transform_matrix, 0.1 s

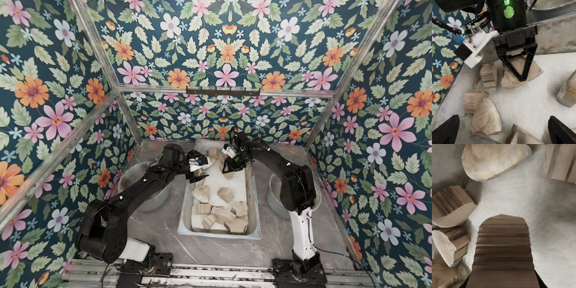R 395 -14 130, 0 50 -86, 48 -76 -44, 37. L 359 100 214, 47 -75 -46, -85 -24 -46, 91. Camera -118 34 865, 69 2 -72, 4 -100 1
right matrix: 0.879 0.476 0.005 0.395 0.409 -0.761 0.503 -0.014 0.243 -0.440 -0.864 0.130; gripper: 0.037
left matrix: -0.234 -0.852 0.468 0.359 -0.612 -0.244 -0.752 0.100 0.755 -0.462 -0.465 0.214; gripper: 0.091

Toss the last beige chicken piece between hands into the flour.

right matrix: 0.797 0.603 0.022 0.393 0.438 -0.603 0.666 0.000 0.415 -0.522 -0.745 0.177; gripper: 0.036
left matrix: -0.401 -0.759 0.513 0.357 -0.588 -0.217 -0.780 0.081 0.703 -0.614 -0.359 0.229; gripper: 0.092
